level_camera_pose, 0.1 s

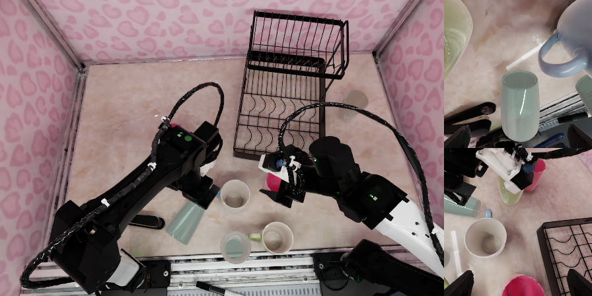R 116 655 200, -68 66 32, 31 -14 94, 90. L -86 738 164, -2 98 -21, 86 -9 -50, 90. Camera 860, -1 93 38, 100 1 0
R529664300432566532531486594090 L478685291498598479586491450090

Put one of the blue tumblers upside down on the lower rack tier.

L479690290499598479586490450090
